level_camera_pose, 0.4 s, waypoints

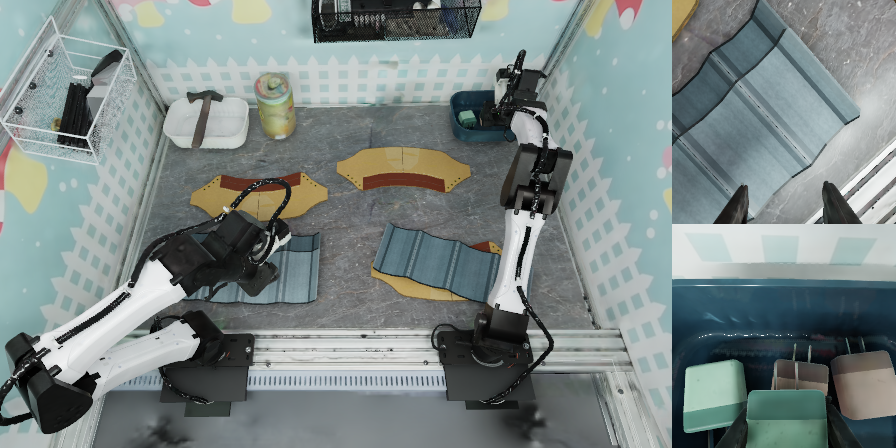R 433 847 825, -2 72 69, 100 0 3, 40. L -164 769 310, 29 91 30, 72 0 -70, 42. Camera 902, -2 88 48, 100 2 0
R608712456498572569600500503040 L459692327529591530572500430042

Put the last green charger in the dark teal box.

R609711456499572570600499502014
